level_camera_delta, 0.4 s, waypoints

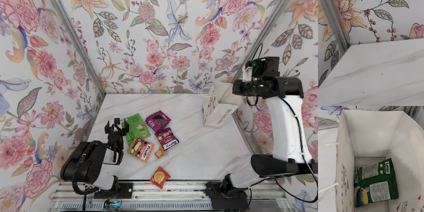R 394 408 452, 15 69 71, 98 -1 -20, 25. L -276 667 420, -28 7 96, 94 23 25, 94. Camera 799, 0 77 64, 100 0 0

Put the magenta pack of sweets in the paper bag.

R413552522503457472501 L500500500
